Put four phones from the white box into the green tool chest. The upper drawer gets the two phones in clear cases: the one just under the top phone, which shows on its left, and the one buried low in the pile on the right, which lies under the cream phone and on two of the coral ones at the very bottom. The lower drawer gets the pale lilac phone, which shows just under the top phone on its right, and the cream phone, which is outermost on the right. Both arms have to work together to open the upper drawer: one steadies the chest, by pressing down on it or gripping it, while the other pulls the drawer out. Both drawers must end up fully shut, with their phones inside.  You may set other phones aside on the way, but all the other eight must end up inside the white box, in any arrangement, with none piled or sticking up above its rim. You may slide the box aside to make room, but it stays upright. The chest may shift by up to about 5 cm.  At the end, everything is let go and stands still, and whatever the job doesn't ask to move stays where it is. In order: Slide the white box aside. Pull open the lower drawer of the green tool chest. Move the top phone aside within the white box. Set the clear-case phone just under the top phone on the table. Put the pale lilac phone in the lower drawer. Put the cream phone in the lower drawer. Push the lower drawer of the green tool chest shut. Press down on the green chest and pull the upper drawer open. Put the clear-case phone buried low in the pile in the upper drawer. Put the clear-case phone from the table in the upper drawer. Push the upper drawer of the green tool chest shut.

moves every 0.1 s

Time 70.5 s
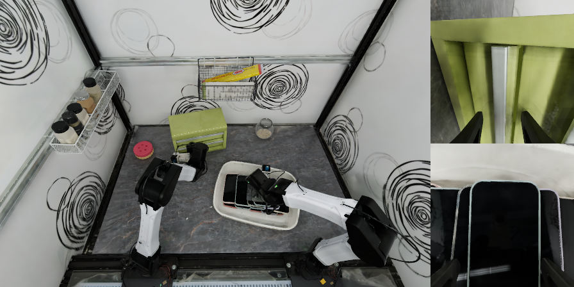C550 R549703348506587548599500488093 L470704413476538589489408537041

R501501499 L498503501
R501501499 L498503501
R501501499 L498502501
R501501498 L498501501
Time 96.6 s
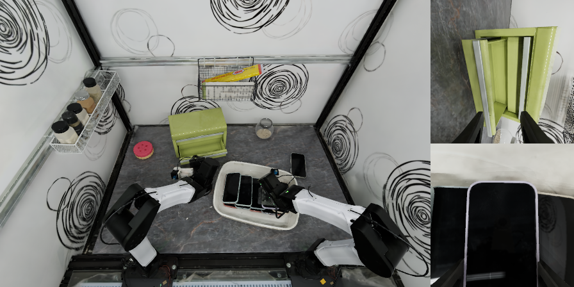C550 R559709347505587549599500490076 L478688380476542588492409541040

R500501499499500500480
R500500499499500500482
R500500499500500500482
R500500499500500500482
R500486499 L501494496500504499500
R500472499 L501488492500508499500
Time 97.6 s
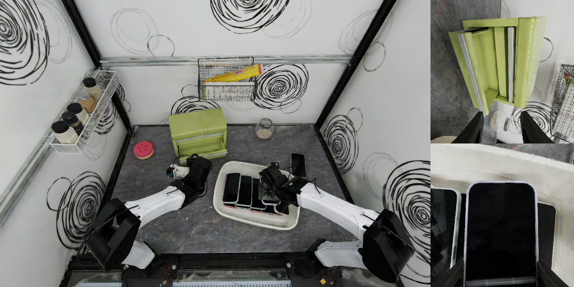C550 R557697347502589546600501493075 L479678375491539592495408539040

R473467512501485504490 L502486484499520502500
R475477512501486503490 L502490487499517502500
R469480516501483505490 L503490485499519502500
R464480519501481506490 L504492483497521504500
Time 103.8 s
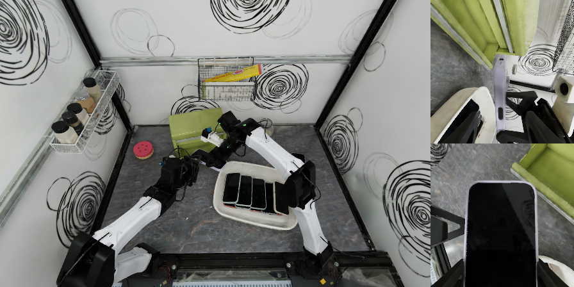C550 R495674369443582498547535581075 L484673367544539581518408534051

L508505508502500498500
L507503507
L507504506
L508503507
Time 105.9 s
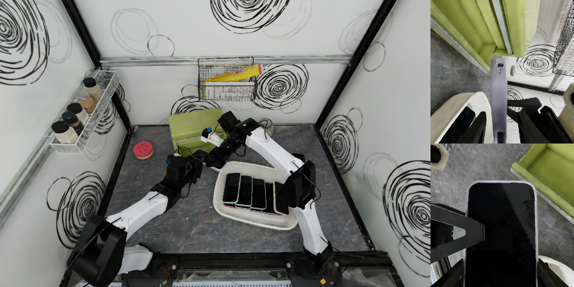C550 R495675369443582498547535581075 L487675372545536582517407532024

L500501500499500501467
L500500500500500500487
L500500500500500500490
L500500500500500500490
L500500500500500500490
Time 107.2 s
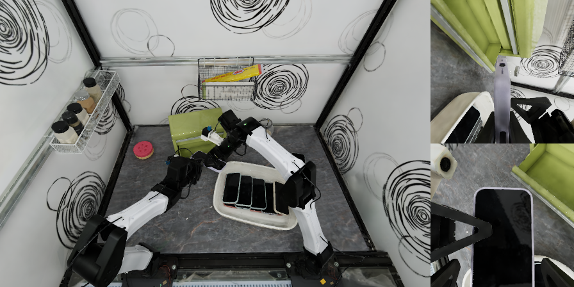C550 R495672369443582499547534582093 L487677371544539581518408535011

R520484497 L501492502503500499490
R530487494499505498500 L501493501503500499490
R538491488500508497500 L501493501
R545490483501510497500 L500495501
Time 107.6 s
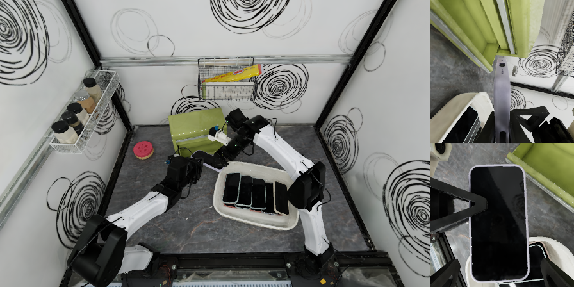C550 R505670365446584498552534579093 L487676372544537582517407533011

R532487493504509499500 L500496500
R530491497505511500500 L499498502499498500490
R532501497504512498500 L497499503497496500490
R541509491502514496500 L497500504496494500490
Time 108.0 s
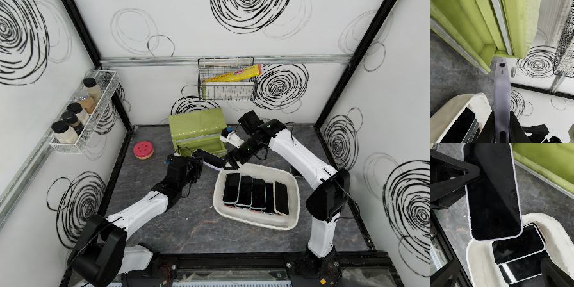C550 R516668361449586506559531574093 L487674373543536583517407532011

R533503496503512498500 L497503503495494501490
R532499497504513498500 L495509503492492501490
R534500496504514498500 L493513504489490502490
R541505491503515497500 L491515505487488502490
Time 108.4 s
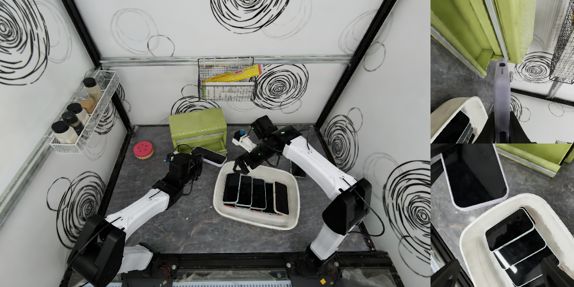C550 R527668358452587514569527567093 L487672374538537585514407534011

R534504494503513498500 L492517504488490502490
R533503495503513498500 L491520503487489503490
R534504494503514497500 L490522503485488503490
R542508491502515496500 L491521504485486503490
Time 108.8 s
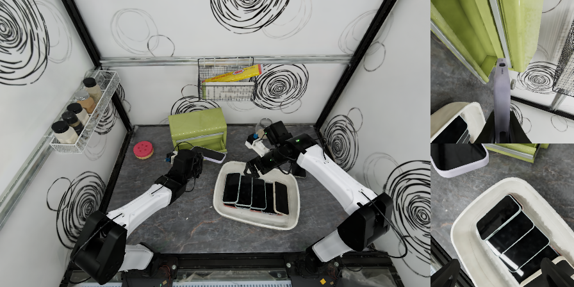C550 R538668354457588522577523559093 L486672377530543585511410542011

R534506493502513497500 L491519502487488503490
R534505493503513497500 L489520501487488503490
R536507492502513497500 L488521501485487503490
R543509489502515496500 L488521503485486504490
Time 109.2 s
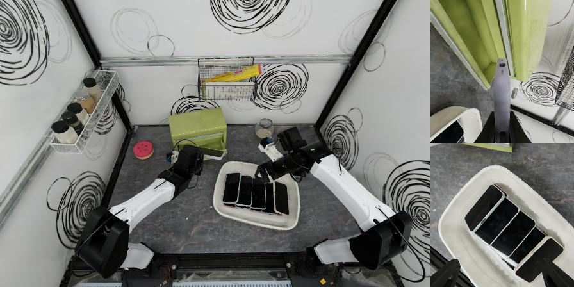C550 R549669351463588529585519550093 L484672379521549585507413549011

R534507492501512497500 L489520501487488503490
R534507490501512496500 L488522499486488504490
R537509488500513496500 L487523499485487504490
R544512485500515495500 L487522501485485505490
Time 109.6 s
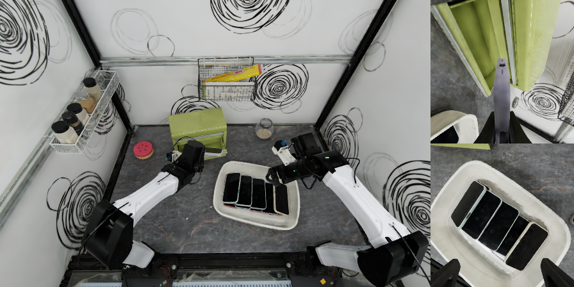C550 R560669349469588536591515539093 L483673381512555582502417555011

R535509487499512496500 L488521499487487504490
R534509486499512496500 L486523499486487505490
R537512485498512496500 L484524500485486505490
R545514482498514495500 L484524503485485505490
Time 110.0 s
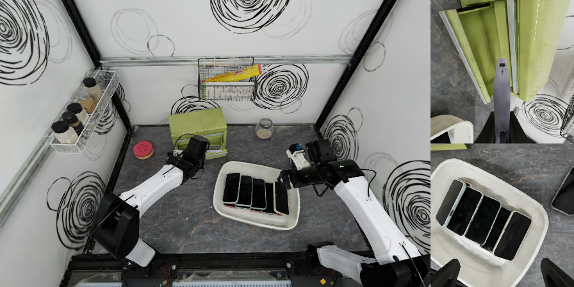C550 R572669345477588542596512526093 L483674384504561579497421561011

R535512484498511496500 L484523500487487505490
R533511484499509495500 L481527503487487506490
R535512484498509495500 L479531507486487507490
R543513481498512495500 L479533514486486508490
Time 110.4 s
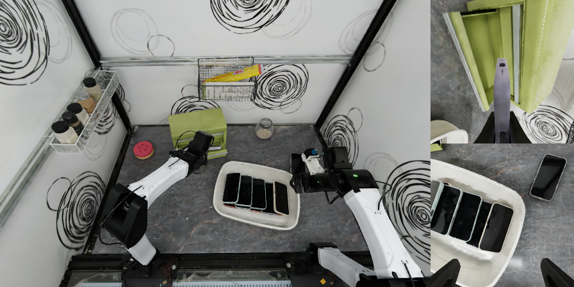C550 R583670341486588546599509513093 L483676388497566575492425565011

R533512485498509496500 L478530509488488508490
R531512484498508496500 L477529507490489508490
R531513484498507496500 L477527506491491507490
R534513483498509496500 L479526508492491506490
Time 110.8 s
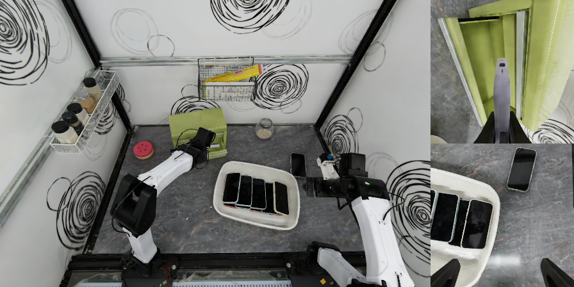C550 R596671338496587549600504500093 L481681393491568573490427568011

R528511485498507497500 L479526508492492506490
R515510490498502499500 L481523502493493506490
R512510492498501500500 L484519498493494505490
R509511492498501501500 L485516495494495505490
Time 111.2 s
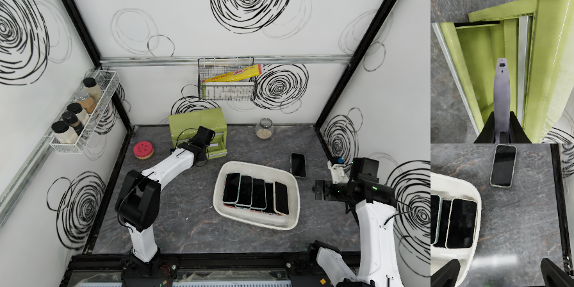C550 R603671335503587549600501493093 L479683396488569571489428568011

R510510492498502501500 L486515495494495505490
R507510493499501501500 L485515495494495505490
R505509494 L486516495494495505490
R504509495499500501500 L487515494494496504490
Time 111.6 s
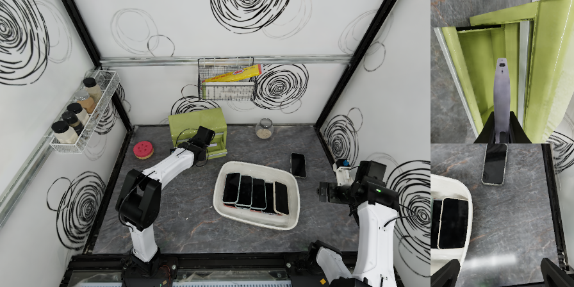C550 R607672333506587549599499489093 L478685396485570570489428569011

R505509496499501501500 L490511494495497503490
R505509496 L494506495496498502490
R504509496 L497503497
R501508498 L499502499
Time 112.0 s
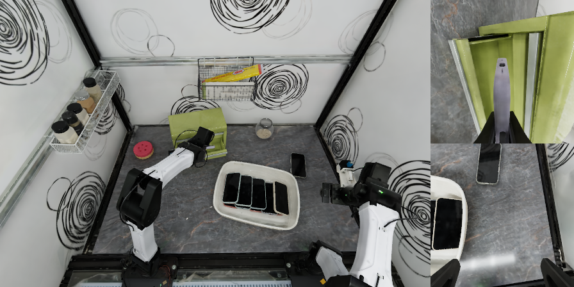C550 R610672332508587549599498487093 L476687395482572567489431572011

R497508499
R496508499499499503500
R497508499
R497508499
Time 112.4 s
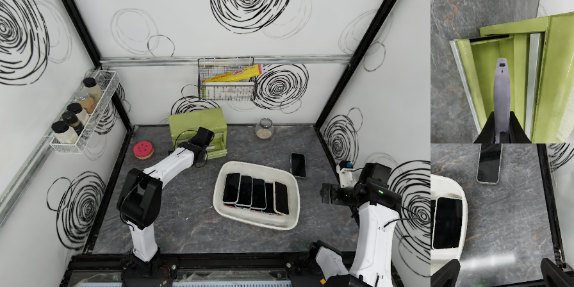C550 R609673332507587548599499487093 L475687394482572567489431572011

R497506500
R498504501
R499501501
hold
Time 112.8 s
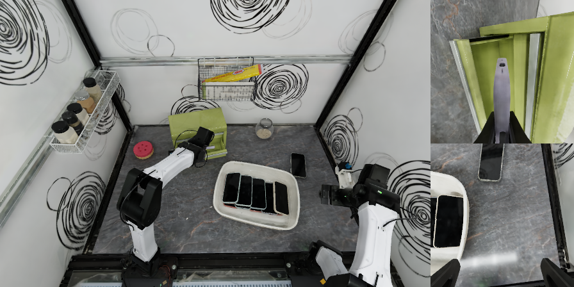C550 R609674332505588548599501488093 L475687395482572567489431572011

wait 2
L499507508501500499490
L496514515501499498490
L494521523501498497490
L495523527502498496490
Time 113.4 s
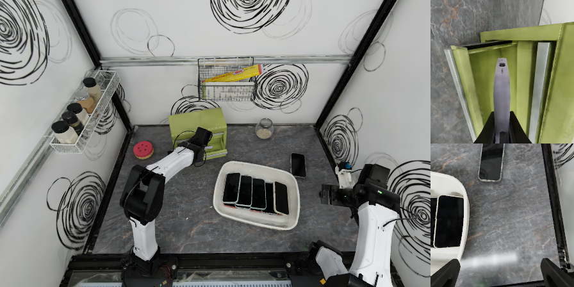C550 R609674332505588548599501488093 L472693398479573565486432572011

L499519527503499495490
L502515525503500495490
L505507519503501496490
L505505517503502496490
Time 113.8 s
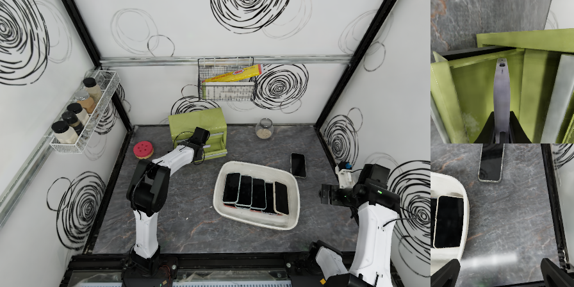C550 R609674332506587548599500488093 L470699405479573565483432571011

L505505514503502497490
L504506514502503497490
L504506511502503498490
L504504509502503498490
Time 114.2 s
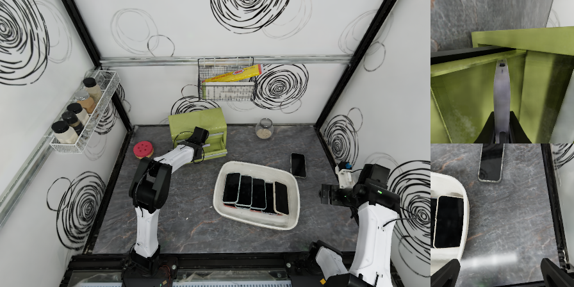C550 R609674332506587548599500488093 L470701408479573565482432571011

L505503509502503498490
L505504509501503498490
L504505510501503498490
L504506509501503499490
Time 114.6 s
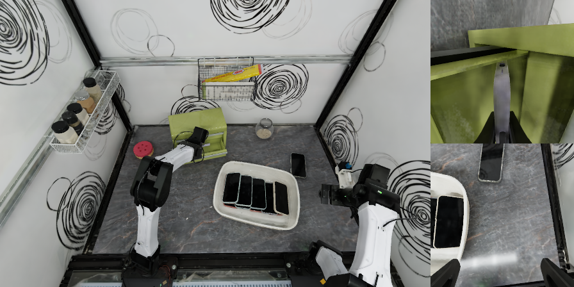C550 R609674332506587548599500488093 L470703410480573565482432571011

L504503507501503499490
L505500506502503499490
L505498505502503498490
L504497505502503498490
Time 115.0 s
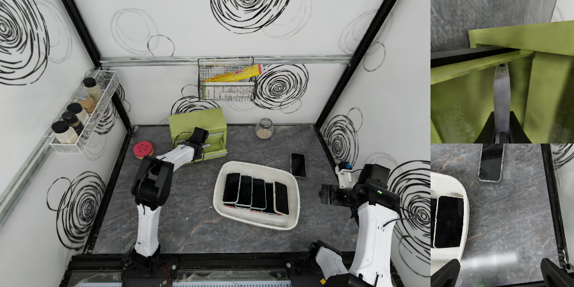C550 R609674332506587548599500488093 L470704410480573565482432571011

L504497505502502498490
L504497505502502498490
L504497505502502499490
L504497504
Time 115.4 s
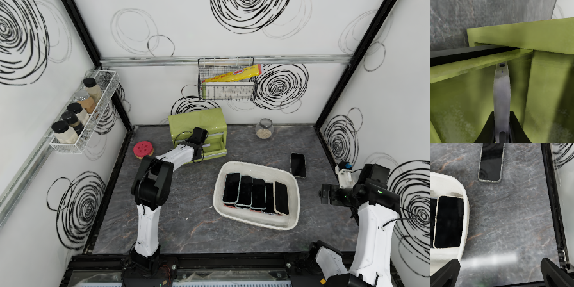C550 R609674332506587548599500488093 L470704410481573565483432571011

L503497504
L503497503
L503497503
L502497502
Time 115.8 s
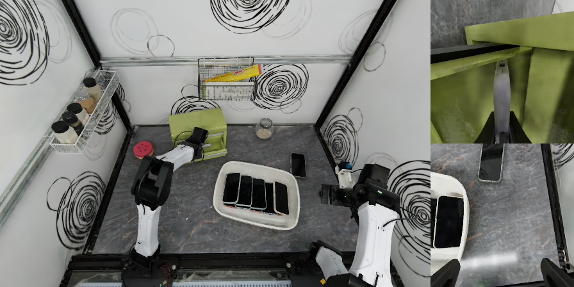C550 R609674332506587548599500488093 L470704411482573566483432571011

L502498502
L501498501
L501498501
hold
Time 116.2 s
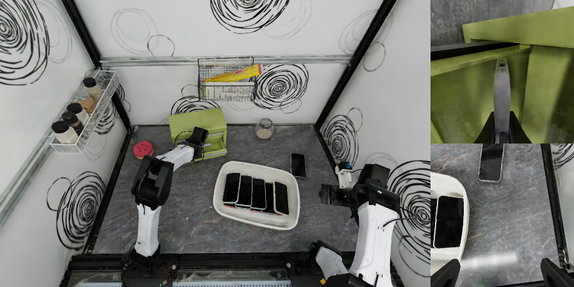C550 R609674332506587548599500488093 L471704411482573566483431571011

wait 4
L500500499500500500514
L500500499500500500509
L500500499500500500507
L498505494
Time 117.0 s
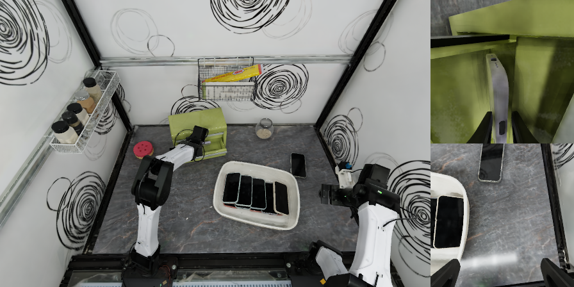C550 R609674332506587548599501488093 L471702414483570569482429568020

L497508492496500502500
L496509492496500502500
L496508492496500502500
L498503487496500502500
L499497481496500502500
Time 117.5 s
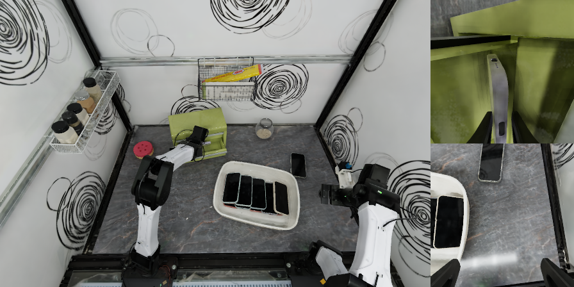C550 R609674332506587548599501488093 L471702413483571569482429569020

L500489476496499501500
L502478473
L506461467500500501500
L508452459500502502500
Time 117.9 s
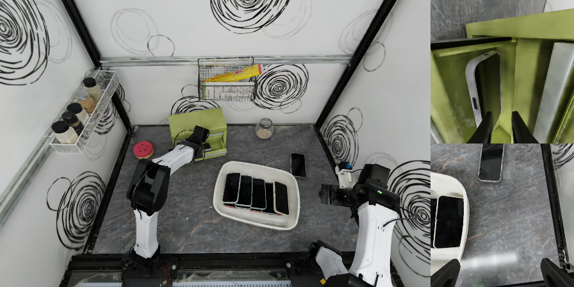C550 R609674332506587548599501488093 L473695406483571568484430569020

L513459456499506501500
L517472456498509500500
L515489462496509500500
L520502466495514501500
